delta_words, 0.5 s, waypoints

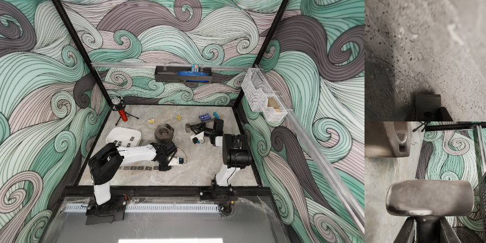R 90 728 541, -87 19 45, -14 -98 16, 20. L -65 859 318, 21 98 0, 2 0 -100, 22. Camera 882, 2 77 63, 100 -3 0

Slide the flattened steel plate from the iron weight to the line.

R right 0 close 20 L right 8 down 7 near 1 cw 2 tipright 2 close 11
